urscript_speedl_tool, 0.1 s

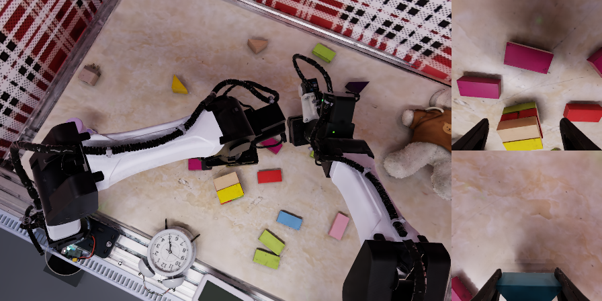R 201 727 253, -11 83 55, 98 1 19, 56. L 11 687 146, -1 100 1, 99 1 12, 75. Camera 766, 1 97 23, 100 -1 0

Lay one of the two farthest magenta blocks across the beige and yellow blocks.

speedl(in_tool([0.000, 0.000, 0.000, 0.00, 0.00, 0.00]), a=5) # right
rq_move(113) # right
speedl(in_tool([0.090, -0.004, 0.032, 0.00, 0.00, 0.32]), a=5) # left
rq_move(54) # left
